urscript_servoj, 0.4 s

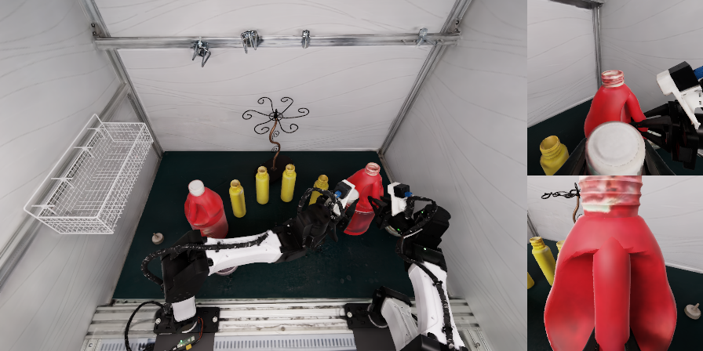R joints -24 44 29 -1 -47 -10, 292 -302 246, 90 39 -19, 40 -92 -3, 14. L joints -70 102 76 26 -22 0, 250 -190 324, 67 -74 0, -74 -67 0, 47. Camera -134 61 880, 64 -1 -76, -2 -100 0
servoj([-0.4167, 0.7743, 0.5143, -0.0219, -0.8206, -0.1740]) # right
rq_move(216) # right
servoj([-1.2180, 1.7839, 1.3278, 0.4496, -0.3834, 0.0034]) # left
rq_move(128) # left

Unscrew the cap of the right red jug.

servoj([-0.5307, 0.9549, 0.3361, 0.5332, -1.1959, -0.2297]) # right
rq_move(254) # right
servoj([-1.2174, 1.7991, 1.3583, 0.4509, -0.3799, 0.0020]) # left
rq_move(140) # left
